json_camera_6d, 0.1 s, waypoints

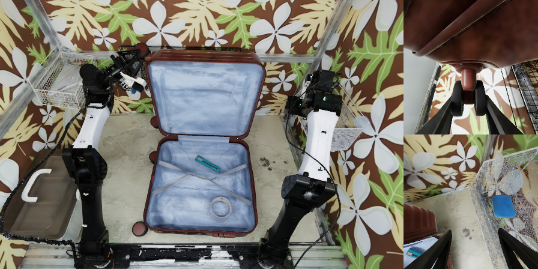R 378 -99 795, 18 -4 98, 97 19 -17, 74. L -233 -295 760, 80 -60 7, 0 12 99, 46. Camera 899, 1 -62 -79
{"right": {"position": [0.378, -0.099, 0.795], "rotation": [0.184, -0.980, -0.077, 0.967, 0.195, -0.166], "gripper": 0.074}, "left": {"position": [-0.233, -0.295, 0.760], "rotation": [0.602, 0.793, -0.092, -0.003, 0.117, 0.993], "gripper": 0.046}}

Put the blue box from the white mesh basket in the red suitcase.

{"right": {"position": [0.423, -0.110, 0.806], "rotation": [0.152, -0.981, -0.124, 0.978, 0.168, -0.128], "gripper": 0.074}, "left": {"position": [-0.232, -0.295, 0.759], "rotation": [0.602, 0.793, -0.092, -0.002, 0.116, 0.993], "gripper": 0.039}}
